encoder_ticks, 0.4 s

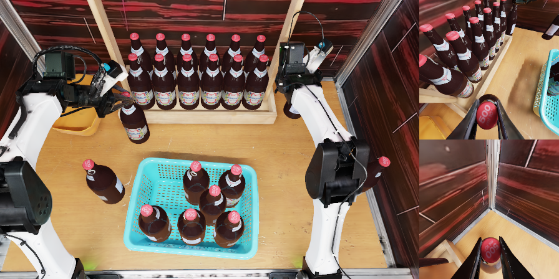R joints 6 129 115 -25 48 32, 592 -369 222, 59 -69 -42, -76 -65 -1, 29. L joints 2 113 99 -42 49 49, 483 199 220, 40 -72 -57, -88 -47 -2, 29. Camera -7 -12 867, 48 -4 -88, -1 -100 3
2111,3513,3361,1765,2599,2408,29,2074,3334,3179,1569,2600,2607,29

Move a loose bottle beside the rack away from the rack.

2106,3457,3328,1797,2556,2355,0,2075,3337,3178,1567,2596,2608,0
